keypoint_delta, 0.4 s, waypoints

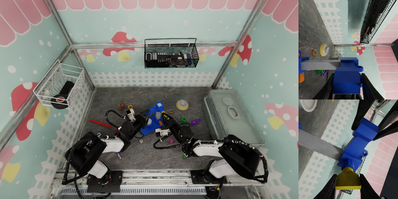R 100 687 426, -49 -2 87, -41 -88 -25, 38. L -7 687 444, 60 -4 80, -2 -100 -4, 42. Camera 883, 0 78 63, 100 0 0

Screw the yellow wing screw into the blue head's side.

R500501501482502490516498509 L500500500500516501500484500
